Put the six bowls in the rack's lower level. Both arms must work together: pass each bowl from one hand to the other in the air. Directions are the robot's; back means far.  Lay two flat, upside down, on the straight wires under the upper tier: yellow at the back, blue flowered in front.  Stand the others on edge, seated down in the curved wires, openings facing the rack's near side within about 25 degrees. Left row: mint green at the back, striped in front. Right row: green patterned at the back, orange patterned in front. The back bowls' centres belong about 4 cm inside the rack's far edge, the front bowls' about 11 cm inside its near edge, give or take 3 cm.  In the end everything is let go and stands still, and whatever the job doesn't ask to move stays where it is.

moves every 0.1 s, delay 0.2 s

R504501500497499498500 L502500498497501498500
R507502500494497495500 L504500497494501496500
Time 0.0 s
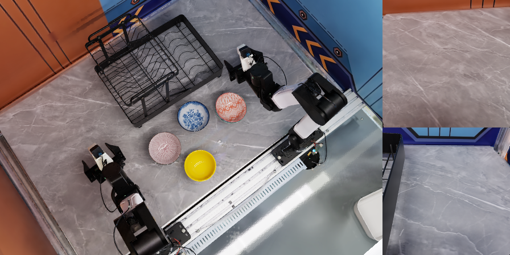C574 R539828420460534585589492545094 L411829327436538566575511566093

R512491501492499496500 L508482500496506496500
R515477502493501498500 L511461505501510498500
R507474494493502499488 L514449509505515499500
R499481484491501499488 L517450508507519500500
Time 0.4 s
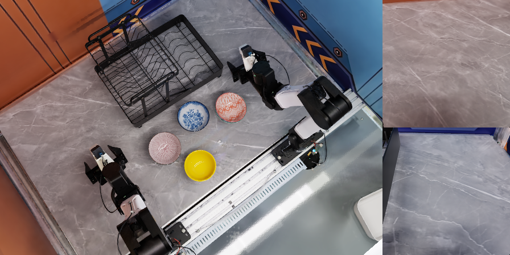C574 R543828420462540583589492545094 L414828326439544566577511563093

R497495482489501498493 L515467505504517499500
R495502474487502496489 L519471504503519498500
R495502469486503496489 L523465504504522499500
R497498475490503498494 L518466504505518500500
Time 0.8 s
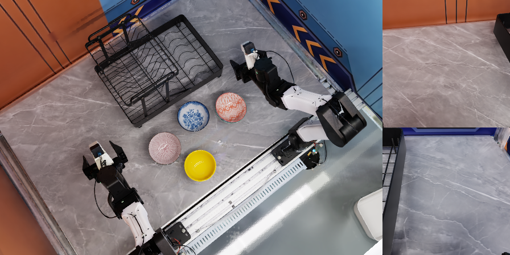C574 R543822415461546580589494546080 L418815327450538577585506552093

R498495473490504498490 L519461504507519501500
R498496469488505497490 L522462503507520500500
R497495471489504498494 L519465502506518500500
R496492469489504499489 L520459501507519501500
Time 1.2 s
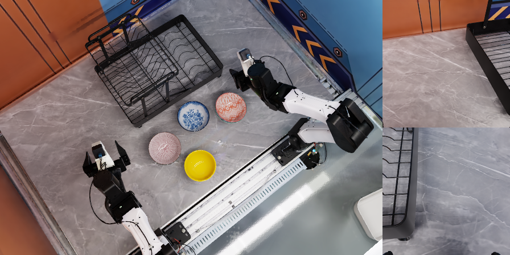C574 R539824404463558573588497548063 L423807327466536587593501536093

R498493467488505498489 L522458501507520502500
R498492468489505498494 L521461500507518502500
R496490466489504498492 L520460499507517502500
R498492465488505498492 L518460498507516502500
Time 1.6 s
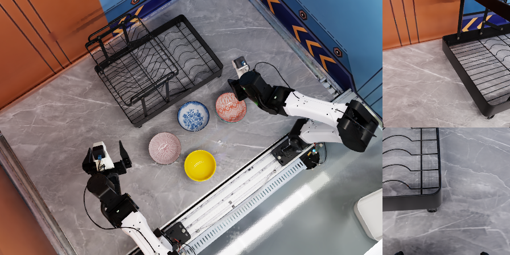C574 R535822392462566564586501550052 L428797327481530594598498520093

R499492466489505498500 L515462497507514502500
R499493465489505498500 L511467498506511503500
R499494464488505497500 L509472498505509504500
R498495462488505496500 L505475498504506504500
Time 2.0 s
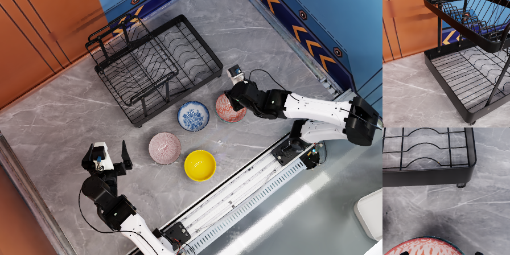C574 R532820380461573556586506551044 L432789326493525597600497508093

R497495461488505496500 L503479499504504504500
R498496461488504496500 L502482499503503504500
R498496460488504495500 L501485499503502503500
R501497473491504496500 L501485499503501503500
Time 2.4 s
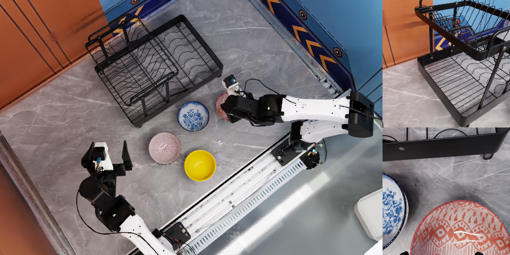C574 R528819367462581546585511551044 L433786326497523597600497504093

R500498471490504496500 L500485499503501504500
R499499467489503496500 L500485499503501504500
R495498459488502496500 L500487500502501503500
R497498468490502497500 L500491500
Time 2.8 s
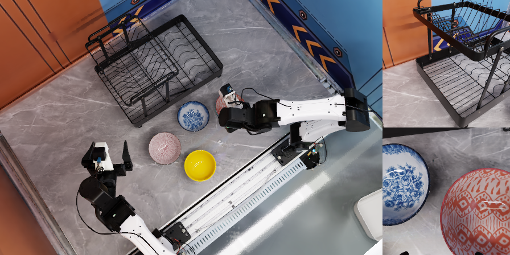C574 R526818358464585539586513550044 L433785326497523597600498504093

R499500469490503497500 L500497500
R498501466489502496500
R495501460489501496500
R496500468491501496500
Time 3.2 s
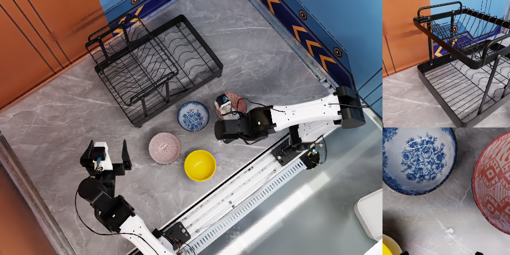C574 R523819345465589528585518549044 L433782326497521598600500503093

R499501473492502496500
R500501476493502496500
R500501477494501496500
R500501478495500496500
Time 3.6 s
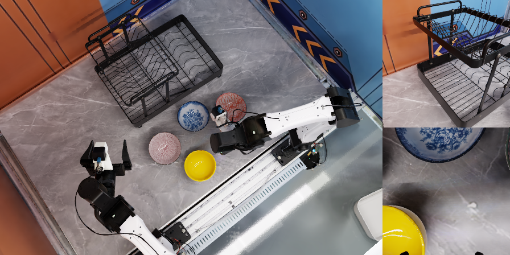C574 R520820335466592521585520549044 L433782326497521598600500503093

R500500483496501496500
R501500487497501496500
R502499489498501496500
R502499491499500496500
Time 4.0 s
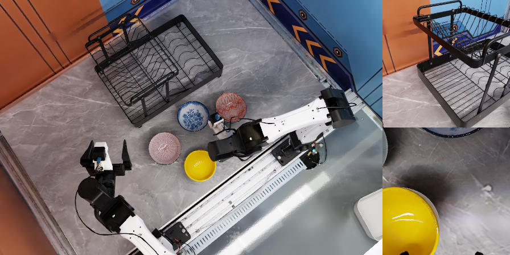C574 R519821329468593515585522548044 L433782326497521598600500503093

R502499491499500497500
R502500492499500497500
R503499492500499497500
R502499495500500497500
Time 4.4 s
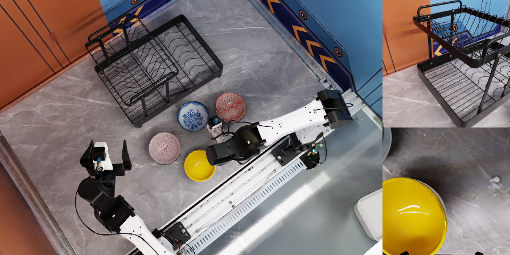C574 R518821325469594513585522548044 L433782326497521598600500503093

R502498497
R502497500
R503497500
R503497500
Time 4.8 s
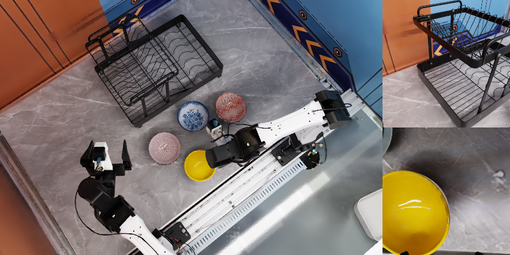C574 R518822324469594512585522548044 L433782326497521598600500503093

R503498500
R503498501
R503500501
R503500501
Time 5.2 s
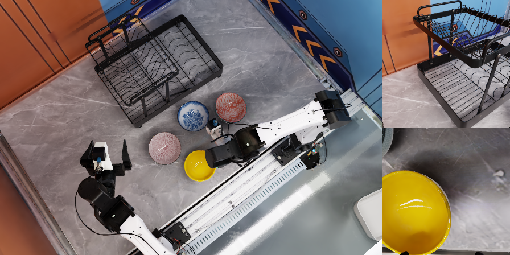C574 R518821324470594512585521548044 L433782326497521598600500503093

hold
hold
hold
hold
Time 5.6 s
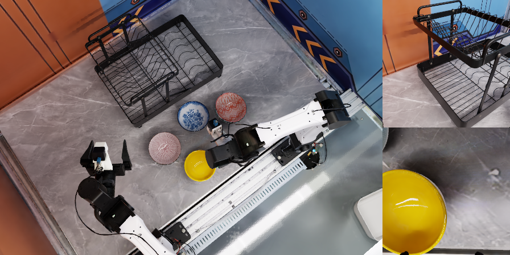C574 R519821324471595513586519548044 L433783326497521598600500503093

hold
R494504500499499502500
R489508500499498504500
R486521503499499505500
R487532506499498504500
R492531508
R492528507500499501500
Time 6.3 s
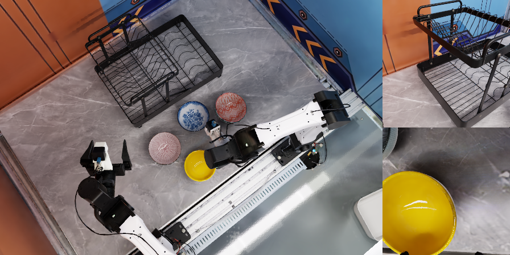C574 R516823323468594512585523548044 L433783326497521598600500503093

R491523505
R493525506
R497521506
R497518504500499500500
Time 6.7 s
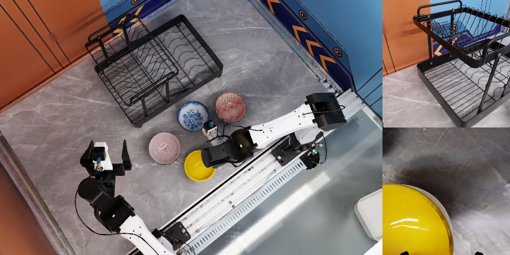C574 R514832326468594512585523547044 L433783326497521598600500503093

R496515502
R497517502
R499517503501499499500
R500516504
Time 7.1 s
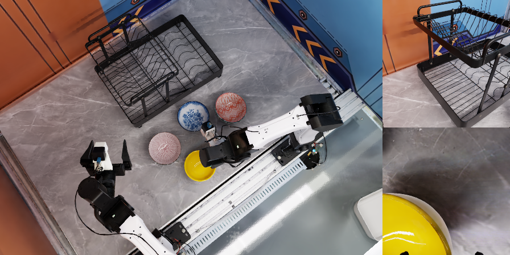C574 R513835326468594512585523547044 L433783326497521598600500503093

R500515504501499498500
R501515504
R501514504
R502511504501499499470
